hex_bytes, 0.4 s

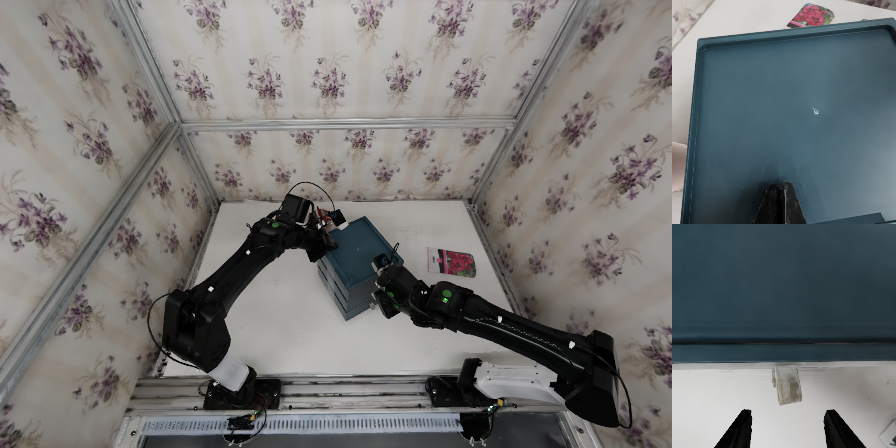R 131 703 350, -25 78 58, 88 -7 48, 44. L -9 657 472, 68 68 28, 38 1 -93, 0. Camera 889, 0 76 65, 100 0 0

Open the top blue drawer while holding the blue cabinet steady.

93B7FC7DA81B7E68297D880E7F47F881B81F7F6FFF
